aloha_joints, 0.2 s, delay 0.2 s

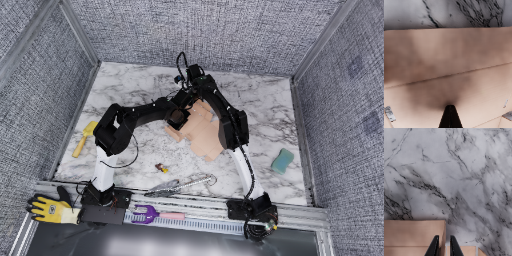R joints 29 152 141 -56 -11 -22, 503 16 43, 25 35 -91, 80 -59 -1, 12. L joints -35 124 86 -32 2 -89, 388 23 15, 27 -22 -94, 75 -57 35, 0. Camera -106 -50 915, 46 3 -89, 9 -100 2
[-0.613, 2.160, 1.494, -0.557, 0.032, -1.546, 0.00, 0.508, 2.648, 2.453, -0.979, -0.186, -0.392, 0.13]

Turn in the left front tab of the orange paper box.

[-0.617, 2.195, 1.477, -0.594, 0.027, -1.548, 0.00, 0.508, 2.642, 2.448, -0.980, -0.186, -0.392, 0.05]
